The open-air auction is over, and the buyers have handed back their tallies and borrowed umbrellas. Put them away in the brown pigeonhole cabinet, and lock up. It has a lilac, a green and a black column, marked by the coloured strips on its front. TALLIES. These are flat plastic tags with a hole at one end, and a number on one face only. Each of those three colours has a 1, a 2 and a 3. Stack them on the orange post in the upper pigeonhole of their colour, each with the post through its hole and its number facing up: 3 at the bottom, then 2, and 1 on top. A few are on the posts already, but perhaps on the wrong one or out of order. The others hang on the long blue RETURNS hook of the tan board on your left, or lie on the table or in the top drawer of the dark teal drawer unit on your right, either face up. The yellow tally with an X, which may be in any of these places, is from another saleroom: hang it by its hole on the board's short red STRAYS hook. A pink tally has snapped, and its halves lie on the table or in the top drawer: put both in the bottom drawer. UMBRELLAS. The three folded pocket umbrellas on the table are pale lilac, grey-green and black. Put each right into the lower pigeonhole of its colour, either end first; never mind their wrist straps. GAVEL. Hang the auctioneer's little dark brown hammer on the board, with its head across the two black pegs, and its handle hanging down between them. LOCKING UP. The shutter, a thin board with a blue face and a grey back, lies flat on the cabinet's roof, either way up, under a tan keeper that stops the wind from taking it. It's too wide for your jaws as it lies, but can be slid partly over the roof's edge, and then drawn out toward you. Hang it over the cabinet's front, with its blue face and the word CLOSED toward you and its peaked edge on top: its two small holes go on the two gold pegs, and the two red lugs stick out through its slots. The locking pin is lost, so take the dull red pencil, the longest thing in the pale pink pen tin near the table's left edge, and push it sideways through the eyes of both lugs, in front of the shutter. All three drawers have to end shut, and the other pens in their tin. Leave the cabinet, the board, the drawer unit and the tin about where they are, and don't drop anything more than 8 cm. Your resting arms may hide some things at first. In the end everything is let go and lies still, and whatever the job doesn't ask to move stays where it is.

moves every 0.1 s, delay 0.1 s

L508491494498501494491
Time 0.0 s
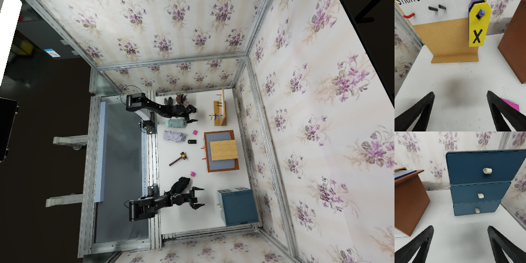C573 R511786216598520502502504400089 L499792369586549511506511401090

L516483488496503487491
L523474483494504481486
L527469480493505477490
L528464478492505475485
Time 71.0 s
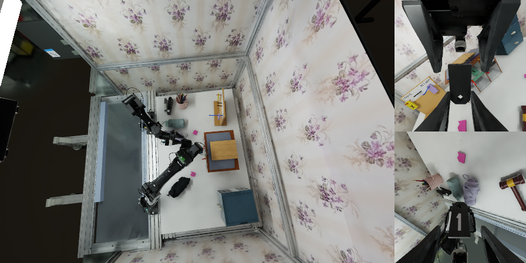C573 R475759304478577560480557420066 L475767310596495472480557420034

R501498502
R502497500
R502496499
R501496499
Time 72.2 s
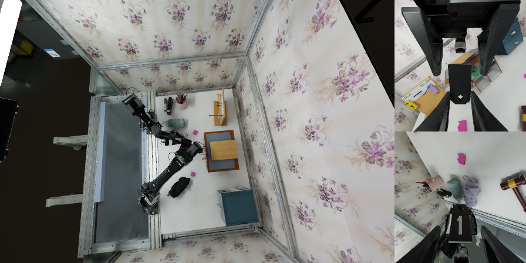C573 R475759305480577561479557421066 L475767310596495472480557420034

hold
hold
R500501500500500500460
R500501500500500501460
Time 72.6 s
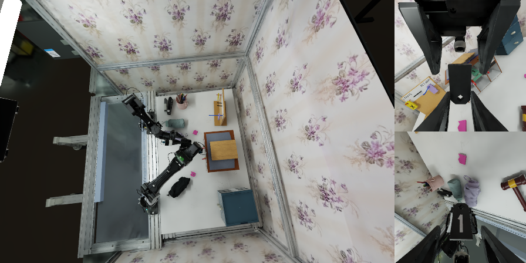C573 R475759305480577561479557421057 L475767310596495472480557420034

R500501500500500500474
R500500501500499500489
R500500501500500500489
R500500501500500500489
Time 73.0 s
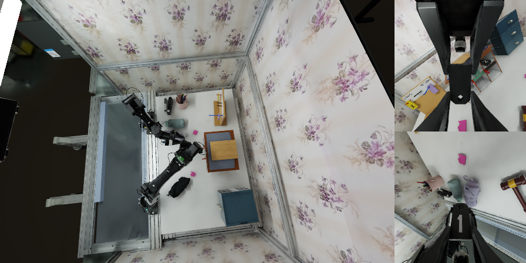C573 R475759305480577561479557421033 L475767310596495472480557420034

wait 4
L500500500500500500519
L500500500500500500519
L499500500500500500514
hold
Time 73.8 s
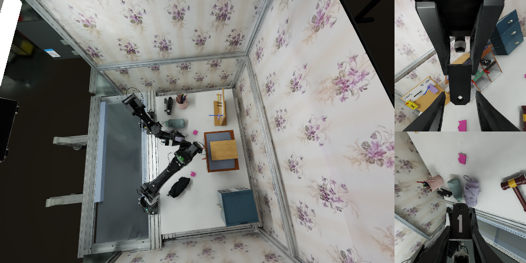C573 R475759305480577561480557421033 L475767310596495472480557420052

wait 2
L486501505
L471502509
L469505510
L481509509503498502500
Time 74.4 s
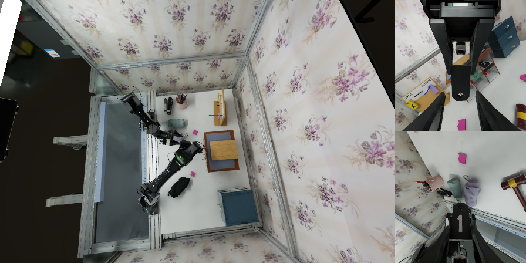C573 R475759305480577561479557421033 L468764311595491469479554419052

L495512508504496503500
R505499492499501495490 L500514506505496504500
R508498485497502489490 L499513504505497503500
R510503481495503482490 L499511503504498503500
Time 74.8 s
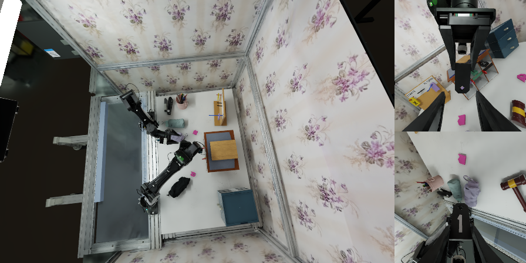C573 R476759305482578560480557420033 L467765312596492472481554418052

R509506479493504477490 L499510503504499502500
R511508480493504474490 L499509502504499502500
R514510483493504472490 L499506502
R516512485492504471490 L500503501
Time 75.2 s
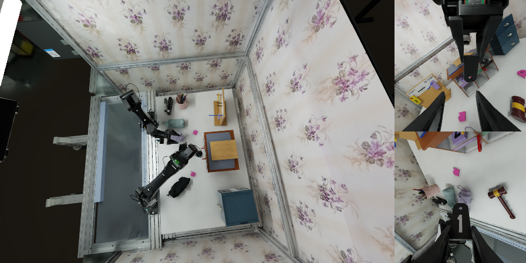C573 R477762298501584554488553416034 L467767313596495473480557420052

R519512484492505470490
R520510484492505469490
R521508483492506469490
R521506484493506468490
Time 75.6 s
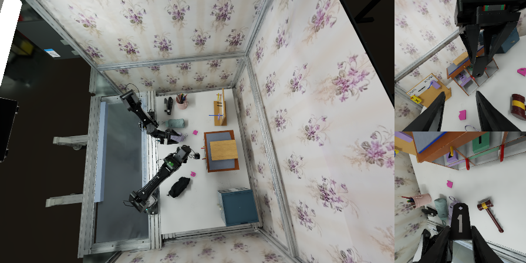C573 R480768293524586545497547412034 L467767313596495473480557420052

R521505484493506468490
R521505484493506468490
R522503484493506468490
R522502484493507468490
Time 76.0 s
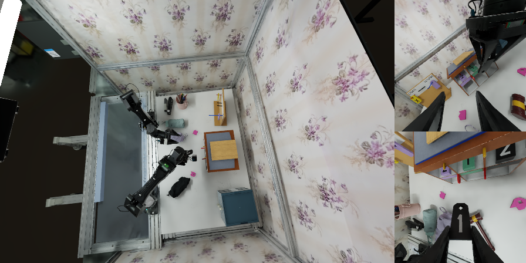C573 R482773288547580536505539408034 L467768313596495473480557420052

R521500483494507468490
R520499483494507468490
R520498482494507468490
R520497483494507468490
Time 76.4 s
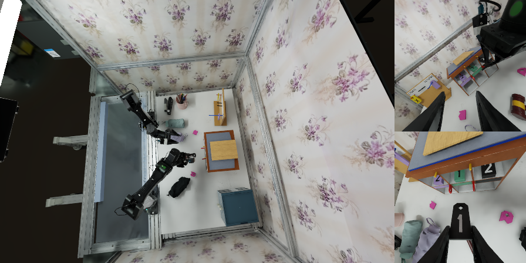C573 R486779283567569528510528405034 L467768313596495473480557420052

R519496483494507467490
R518495483495507467490
R517494482495508467490
R516494482495508468490
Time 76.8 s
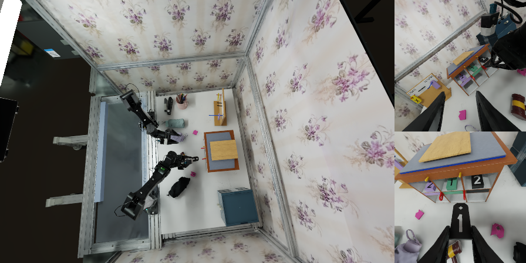C573 R489783278582553521513518403034 L467768313596495473480557420052

R515497483495508468490
R514498483495508470490
R512495484496507471490
R509488487499506476490
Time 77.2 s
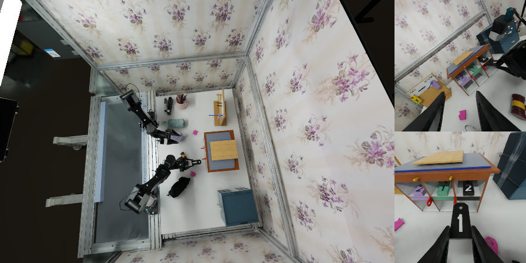C573 R492788274594532513513505401034 L467767313596495473480557420052

R510483489501505481490
R511481491503505485490
R510486492502504489490
R510493490501504492490
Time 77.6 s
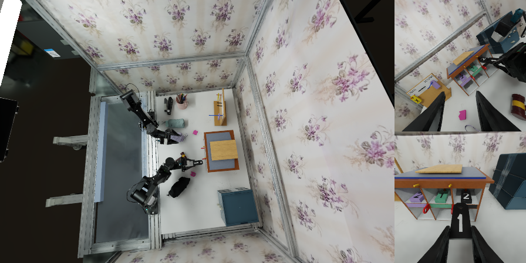C573 R495786273598516512511502401034 L467767313596495473480557420052

R509496491500503494490
R509497492500503495490
R506498494500502496490
R504497496500501497490
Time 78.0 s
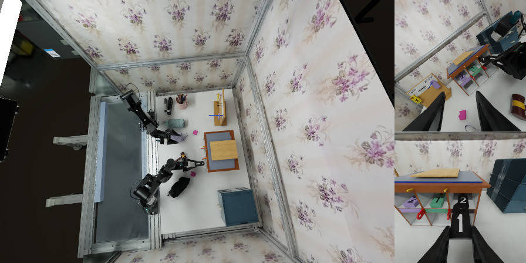C573 R498786271599512509509501400034 L467767313596495473480557420052

R502496497
R501497497
R501498497
R501499497
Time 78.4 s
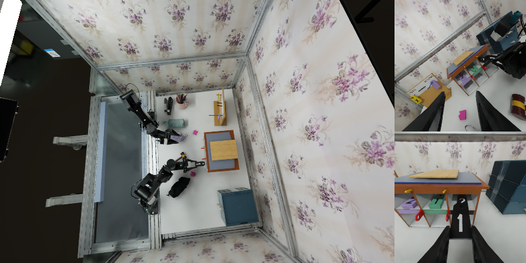C573 R499785271599510509509501400034 L467767313596495473480557420052

R501500498
R500501498
R499502499
R499502499
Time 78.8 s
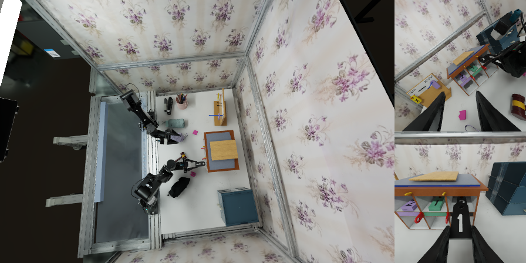C573 R499784271599509508508501400034 L467767313596495473480557420052

R499503499
R499503498
R499503499
R499502499
hold
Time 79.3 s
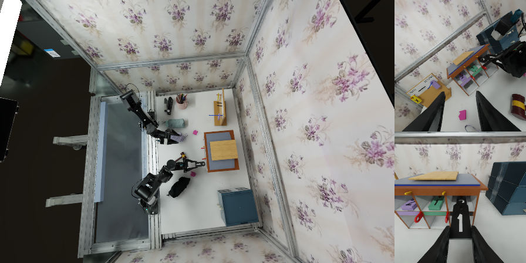C573 R499785271599509509508501400034 L467767313596495473480557420052

hold
R515501500500500499490
R529500501500500498490
R530498502
R530492507502499496490
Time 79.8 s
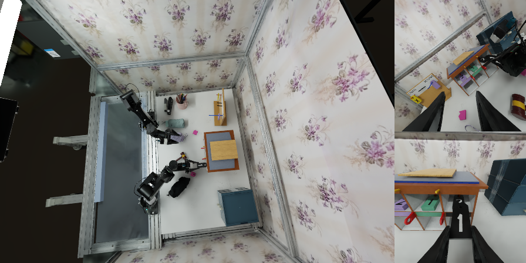C573 R506788268599510506506499400034 L467767313596495473480557420052

R526489510503498496490
R525491511502497497490
R519492508502498498490
R515493507501498498490
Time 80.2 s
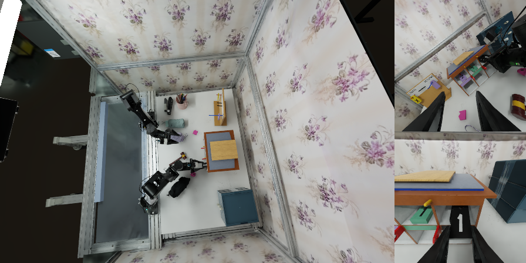C573 R512786269600508506506500400034 L467767313596495473480557420052

R513495508
R514496507
R514495506
R513495506
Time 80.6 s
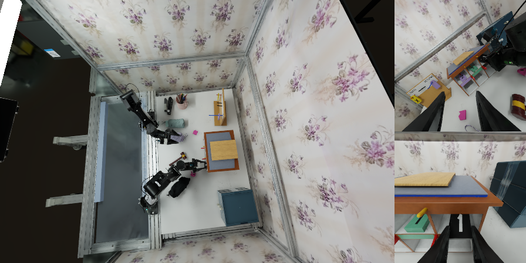C573 R516786270600507507507500400034 L467767313596495473480557420052

R512497506
R512498506
R510499505
R507499504
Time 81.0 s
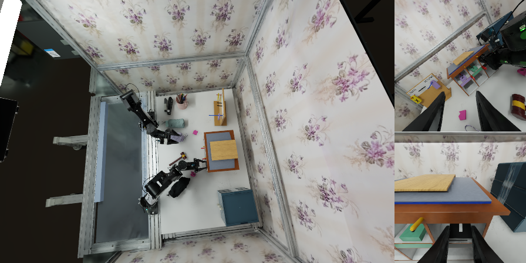C573 R519785270600506507507501400034 L467767313596495473480557420052

R505499504
R504499504
R504499504
R504498504
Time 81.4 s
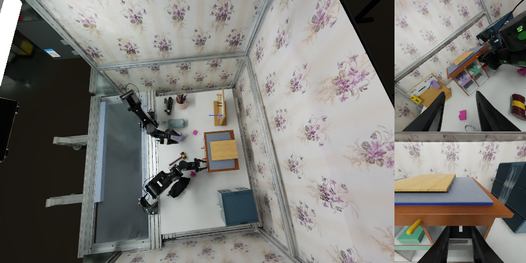C573 R519785271600506508507501400034 L467767313596495473480557420052

R503498503
R501500502
hold
hold
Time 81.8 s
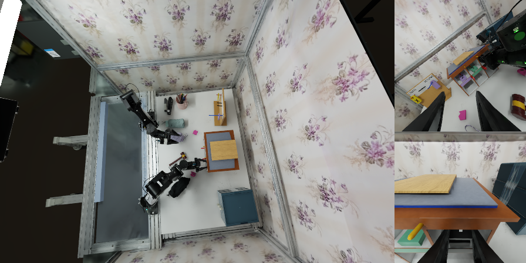C573 R520785271599506508508500400034 L467767313596495473480557420052

R500503500
R500505500500500501490
R500507500
R500506501499500509490
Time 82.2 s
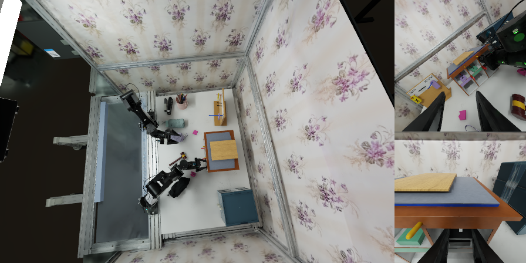C573 R520786272599507508508500400034 L467767313596495473480557420052

R500508501500500517490
R499508500499500517490
R498509498499500513490
R497511498499499508490
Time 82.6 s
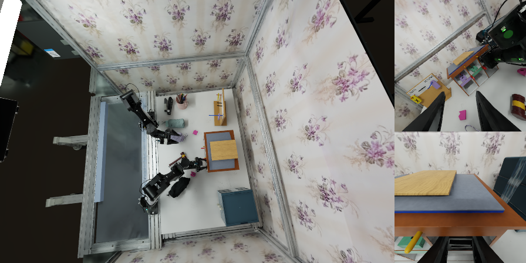C573 R521785272599515507507501400034 L467767313596495473480557420052

R497511498499499506490
R497511498498499506490
R497511498498499506490
R497511498497499505490
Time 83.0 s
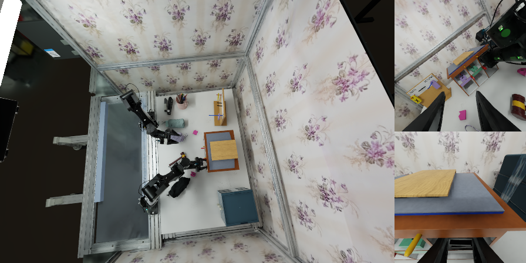C573 R521785272598517507507503400034 L467767313596495473480557420052

R497511498497499504490
R497511498497500504490
R497510499497500503490
R497509499497500503490
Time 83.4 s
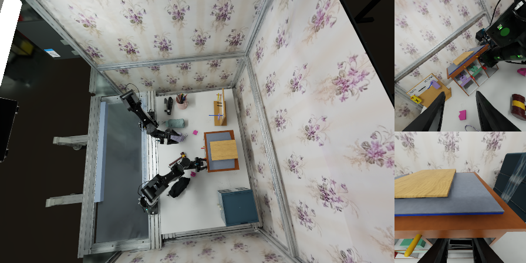C573 R521785272598518508507504400034 L467767313596495473480557420052

R497505499498500497490
R497502498498500492490
R497501498498500489490
R498495499499501486490
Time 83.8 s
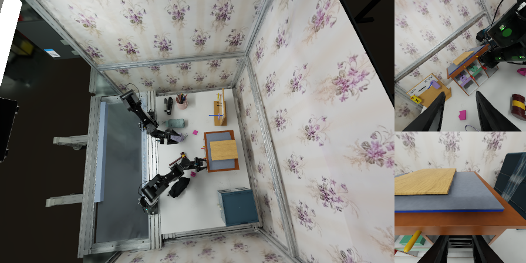C573 R520786272598516509508502400034 L467767313596495473480557420052

R499492499500501488490
R499492498500501491490
R499493498500502494490
R499493498500502495490
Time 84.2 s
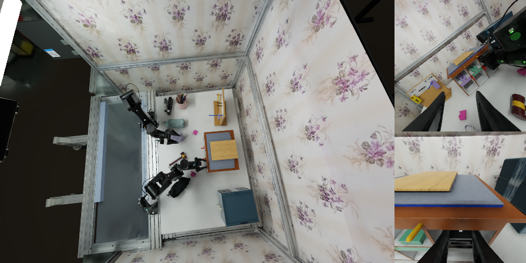C573 R520786272599510509509501400034 L467767313596495473480557420052

R499493498501502495490
R499493498501502495490
R499493498501502496490
R500494498502502497490
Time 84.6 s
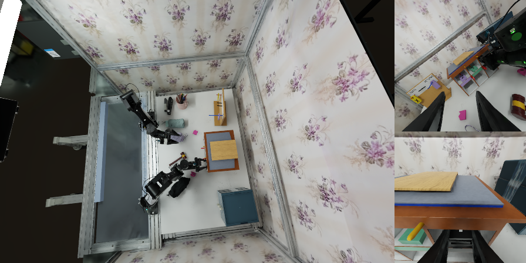C573 R520786272599509509510500400034 L467767313596495473480557420052

R500494497502502497490
R500494497502502497490
R500494498502502498490
R500494499
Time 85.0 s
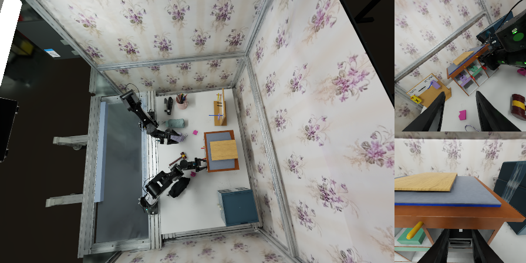C573 R520786272599508508508500400034 L467767313596495473480557420052

R501495500
R501495501
R501495502
R501495502
R500495502
R500495502
R501495502
R501495502
R500495502
R500496502
R500496502
R500496502
R501496502
R501493501
R500490501
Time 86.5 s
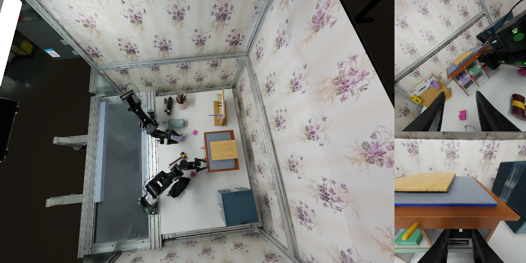C573 R520786271599507507507500400034 L467767313596495473480557420052

R500491501
R500492501
R500497501
R501499501
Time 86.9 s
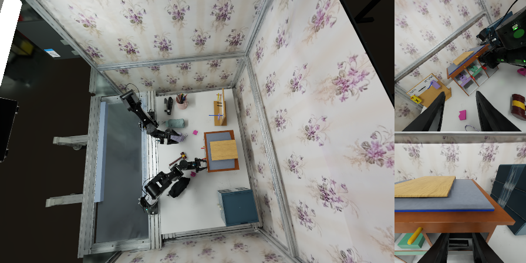C573 R520784271600506507507501400034 L467767313596495473480557420052

R498499500
R495500500
R494500500
R491502500
R490504498
